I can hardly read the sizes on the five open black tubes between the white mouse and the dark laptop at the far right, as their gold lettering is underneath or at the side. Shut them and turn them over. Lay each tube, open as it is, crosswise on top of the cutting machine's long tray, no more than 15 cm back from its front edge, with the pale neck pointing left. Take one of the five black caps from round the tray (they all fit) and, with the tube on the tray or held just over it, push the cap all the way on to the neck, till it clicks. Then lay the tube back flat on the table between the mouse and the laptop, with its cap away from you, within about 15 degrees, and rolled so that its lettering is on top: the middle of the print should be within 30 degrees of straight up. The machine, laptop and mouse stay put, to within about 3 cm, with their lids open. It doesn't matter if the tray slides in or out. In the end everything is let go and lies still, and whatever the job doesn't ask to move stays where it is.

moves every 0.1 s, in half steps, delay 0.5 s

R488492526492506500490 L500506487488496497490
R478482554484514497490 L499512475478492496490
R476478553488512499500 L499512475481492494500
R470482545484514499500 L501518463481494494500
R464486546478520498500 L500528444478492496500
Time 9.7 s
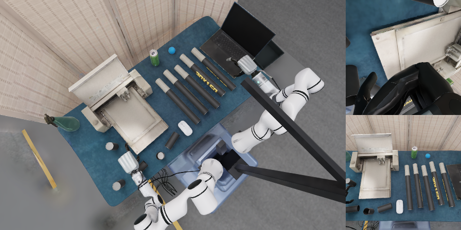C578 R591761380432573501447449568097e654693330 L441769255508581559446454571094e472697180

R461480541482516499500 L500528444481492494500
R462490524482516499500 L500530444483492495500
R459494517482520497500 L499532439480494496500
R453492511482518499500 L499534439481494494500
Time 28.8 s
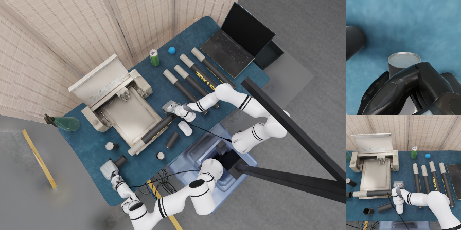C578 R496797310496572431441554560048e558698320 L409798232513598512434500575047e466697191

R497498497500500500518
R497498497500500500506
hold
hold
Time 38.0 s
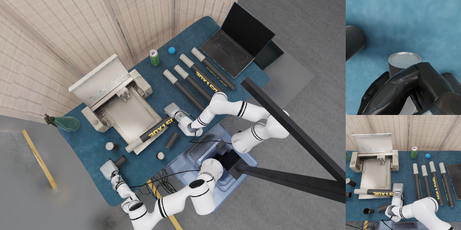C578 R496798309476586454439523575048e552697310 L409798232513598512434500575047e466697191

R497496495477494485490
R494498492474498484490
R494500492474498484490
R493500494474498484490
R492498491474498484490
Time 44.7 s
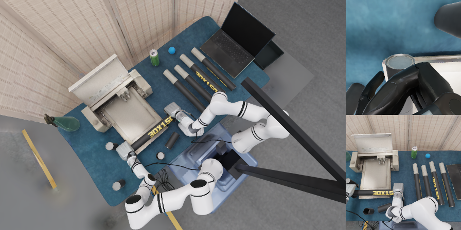C578 R496796309474585453439523576048e551694309 L432788256520596518436499577076e465687196

R502480499492500493490 L559486476517492484500
R502476501491502495490 L571492473518492482500
R501484502494502498490 L541496481509496490500
R501494504493510496490 L542506483510496488500
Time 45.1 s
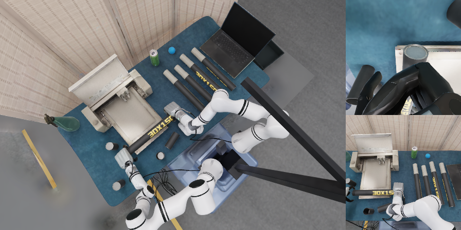C578 R496794309475583450439527575048e552692311 L438782250531590530432498574079e468682187

R498496506492518491490 L559510484515494486500
R495494509492522491490 L572518475516492482500
R497496503493514494490 L550510486512494487500
R498496506493516494490 L546518486512494487500
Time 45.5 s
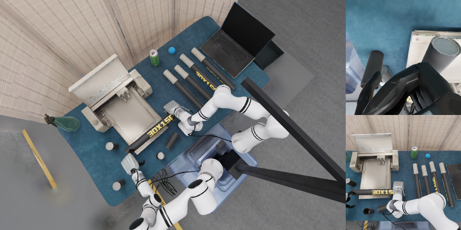C578 R496790310477581446441532574048e553688313 L450780246538582542429497570079e472683180

R498494514494522492490 L554526487517492484500
R497494516492524491490 L561536483516492482500
R502492515492530491490 L550538492521490479500
R509490513491534489490 L545542497524490474500
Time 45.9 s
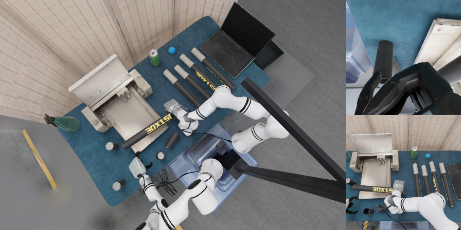C578 R495789311475580445451538579048e553688312 L462782243544573552425497567079e475689174

R524490505493536489490 L528528498515494486500
R534490498492538491490 L509512497
R553490482495536490490
R562486475496536493490
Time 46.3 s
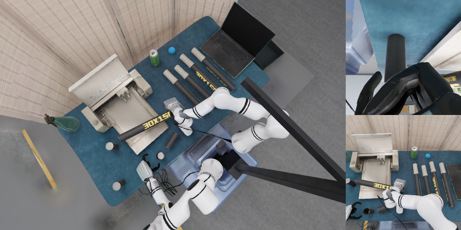C578 R495787315470579447469544584048e552690311 L472788242550558565421499561079e479699171

R544492480495520494490
R544494480497516495490
R556492473499522496490
R567494466498522493490e508498517
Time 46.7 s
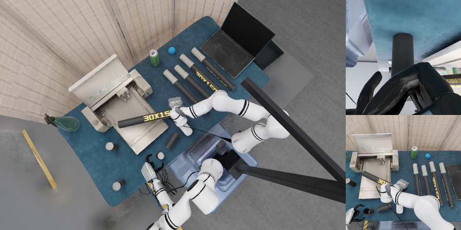C578 R503785314460579454496549587048e551689309 L474791241551553568420500560079e481704170

R564494467499520496490e508502517
R567494466501520496490
R567494464501520496490
R567498464501520496490
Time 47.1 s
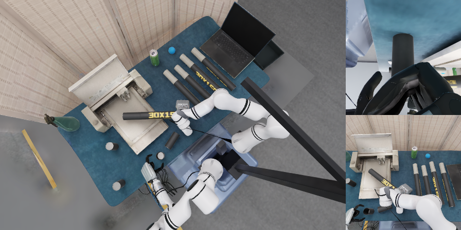C578 R512783310456580459508549587048e552687311 L474791241551553568420500560079e481704170

R567498464501522496490
R568498462501522496490
R568504466503526497490
R572510469505530497490e499526498
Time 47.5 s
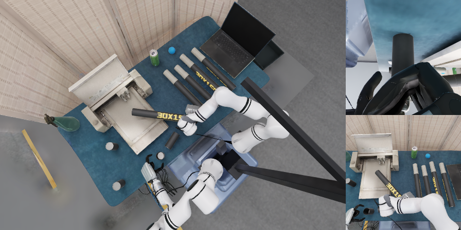C578 R524782303451581467523548585048e553687312 L474791241551553568420500560079e481704170

R546522493507532498490e499534502
R518530516508534500490
R486532540510528503490
R471536548506520502490
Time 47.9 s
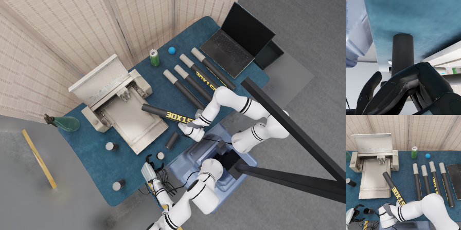C578 R537782296446581479539546580048e553688312 L474791241551553568420500560079e481704170

R465532548505518504490
R466532544507516504490
R465536542505514504490
R477526529504510501490
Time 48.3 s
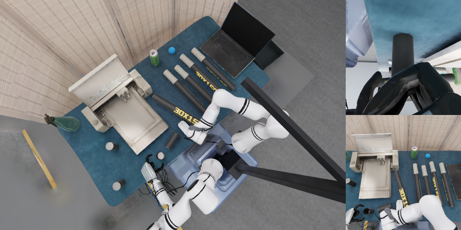C578 R540788299442581498556542571048e552694312 L474791241551553568420500560079e481704170

R485526523503510503490
R489532517503508503490
R490524514503506503490
R499522504
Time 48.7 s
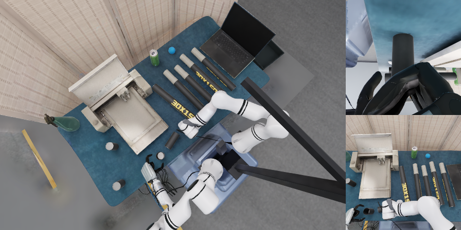C578 R532794308440579508562541566048e552698311 L474791241551553568420500560079e481704170

R502526501499500498490
R502526499
R501518502
R502514501
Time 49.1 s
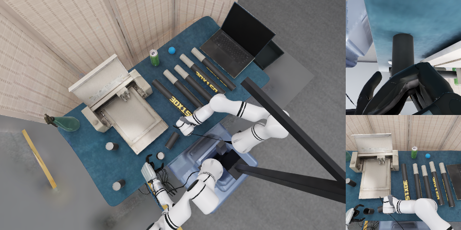C578 R530799311438578512565541564048e552702309 L474791241551553568420500560079e481704170

R502514501
R502516501499500498490
R501514502
R501510502497500497490
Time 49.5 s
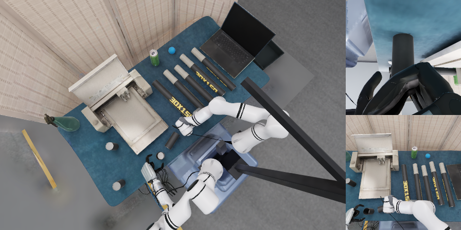C578 R530803311439578512565541564048e552705307 L474791241551553568420500560079e481704170

R502504501499500498527
R500500500500502500527
R501498496497500497516
R501498496493500496506
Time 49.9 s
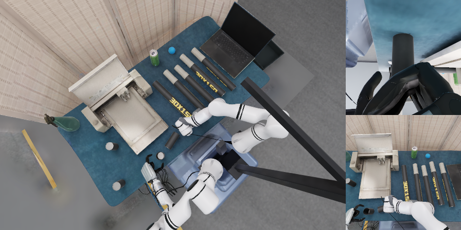C578 R530806311440579512566541564048e552707305 L474791241551553568420500560079e481704170

hold
R503502497e495494494
R503502497e495494494
hold
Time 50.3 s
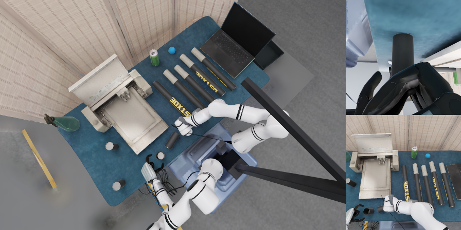C578 R529806311440580511566540564062e552708305 L474791241551553568420500560079e481704170

hold
hold
hold
R503484503
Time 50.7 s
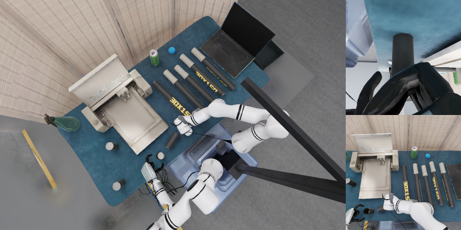C578 R530806311441580510566541563062e552707305 L474791241551553568420500560079e481704170

R505468506
R510450509
R512440508
R524448526507500492510
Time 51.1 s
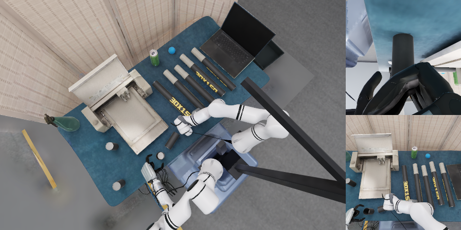C578 R530806311441581509566541563063e552705306 L474791241551553568420500560079e481704170

R536460542513500485510
R526478531510500488507
R524490532509500492505
R529496536507500492500
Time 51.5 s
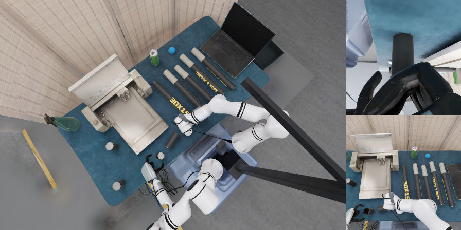C578 R532796313442581510567540563064e552700309 L474791241551553568420500560079e481704170

R532496539507502492500
R524496532506502493500
R518502524506500493500
R515504521506500493500
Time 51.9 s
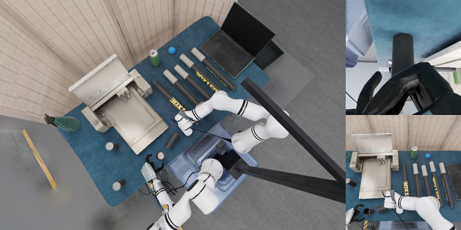C578 R536792319447584515569532565069e553697312 L474791241551553568420500560079e481704170

R514506517506500493500
R512506514506500495500
R509506511506500495500
R509504513
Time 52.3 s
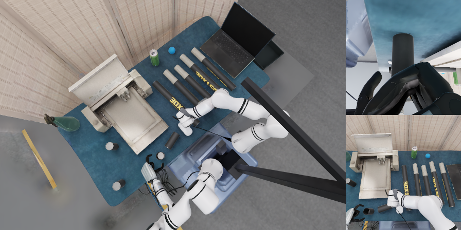C578 R542791326452586519571525566069e554698313 L474791241551553568420500560079e481704170

R509504513503500497500e503512503
R509504511503500497500
R505502504
hold
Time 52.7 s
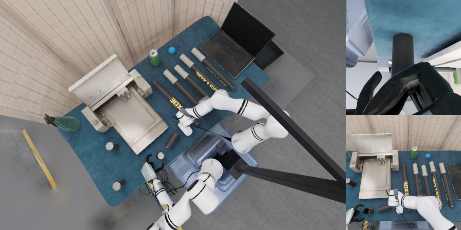C578 R544792328455587522572520566069e554699313 L474791241551553568420500560079e481704170

hold
hold
R501524498 L509524511
R501546498 L518546522
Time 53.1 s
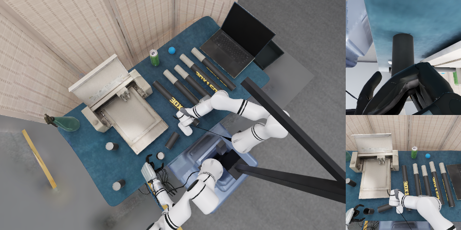C578 R545793330457587524572518567069e554702312 L474791241551553568420500560079e481706170

R502554499 L522554525
R501548502 L518550524
R501538502 L513538520
R500530500 L512528516
R503518503500498500490 L504516507500500500460
R505508506500498500490 L501506502498500499460
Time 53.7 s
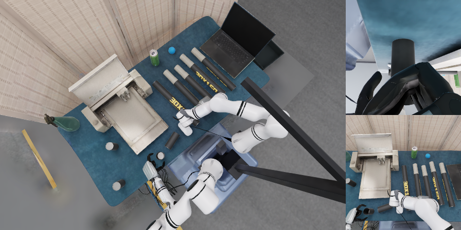C578 R545801330457587524572518567069e554707309 L477799245550553568420500560079e483712171

R504504507502500501489 L499500502498500499464
R503504505502500501492 L499500502500502500481
R503504503500500500466 L500500500500502500481
R501502502500500500469 L500500500500500500481
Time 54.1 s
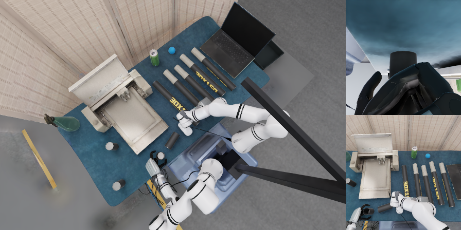C578 R545806330457587523572518567068e554712307 L479804247550553568420500560056e485718173

R500500500500500500481
R500500500500500500481
R500500500500500500480
L500490500
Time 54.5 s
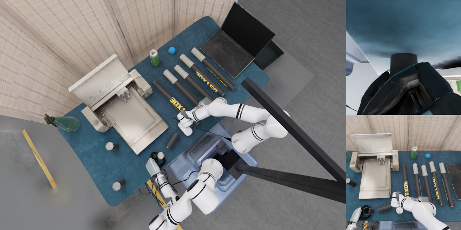C578 R546807331457587524572517567048e555712307 L479804247551553568420500560048e485718173

L500480500
R500488500503500503490 L498468499
R500476500507500506490 L499460498
R502454501505500504490 L499452498
R502438501504500501490 L499446498
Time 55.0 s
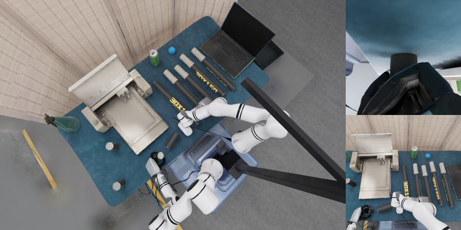C578 R546807331457587524572517567048e555711308 L479802247551553568420500560048e484716173

R499446502 L498466499
R498464499 L499490498
R499476498
R498480499
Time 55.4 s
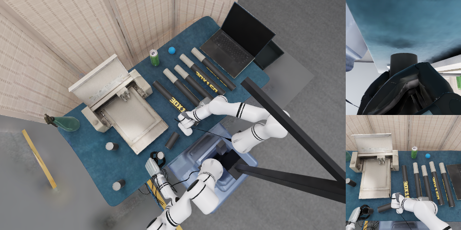C578 R546802331454585526572517568048e554708310 L479796247551553568420500560048e483712171

R500482500
R500482500
R499482498
R499484498
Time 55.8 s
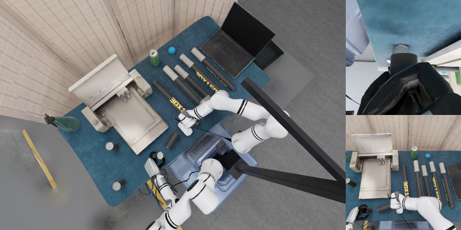C578 R546793331454585527571517568048e554701313 L479791247551553568420500560048e482708170

R498488499
R500494500
hold
hold
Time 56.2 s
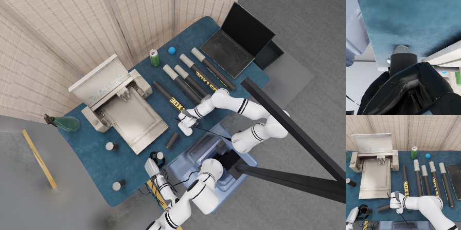C578 R546791331454585527571517568048e554699314 L479791247551553568420500560048e482708170

hold
hold
R498486501499484502490 L476484495497500503490
R497472503498466501490 L453468488494500507490
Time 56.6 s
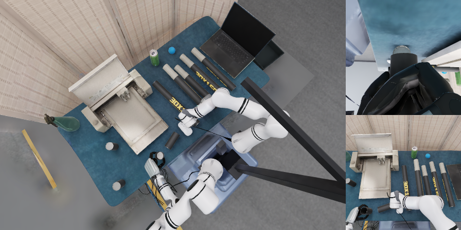C578 R546790331454585527571517568048e555697315 L479791247551553568420500560048e481707170

R493458508499460502490 L439468488486500519490
R491448510499460502490 L443478489477502527490
R483442508499460502490 L441482489477500527490
R475440505499460502490 L435484487477500527490
R467446499498460501490 L431488486477500527490
R462452495498462501490 L430490490477500527490
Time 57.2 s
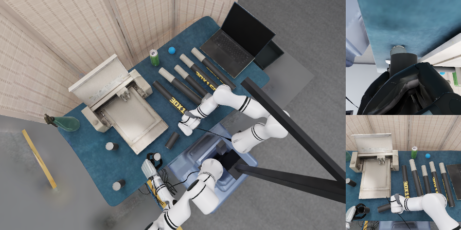C578 R546783332449585515555518582048e556690318 L470787244545563563420498560048e479700171

R472472496499476502490e510482507 L456494495487500517490
R467482492499476502490e505492504 L456496495487500515490
R458482486498470501490 L439500488481500522490
R462484489499476504490 L448498493486500519490
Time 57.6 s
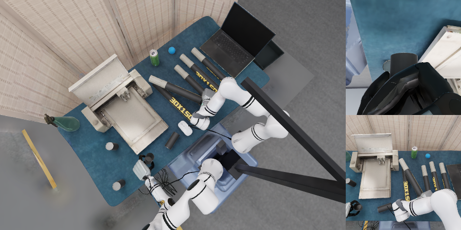C578 R542773332447585501533519593048e559681321 L459785241533579551421493561048e477695172

R457496483499476502490 L450502493486500519490
R449504476498468499490 L439506488481500522490
R454504480499476502490 L448502493487500517490
R456512481499478502490 L454504495489500517490
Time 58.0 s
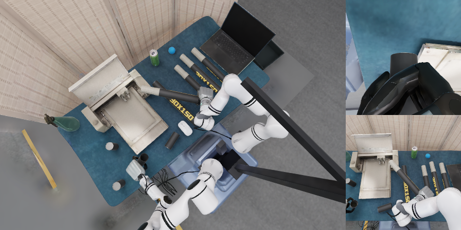C578 R535768331448585489513520597048e560676321 L448785238521589540422490562048e474692175

R445522473498472499490 L446510492484500520490
R446522471498474501490 L450508493486500519490
R452528473499476502490 L455508497487500517490
R450536473500474500490 L456512495484500518490
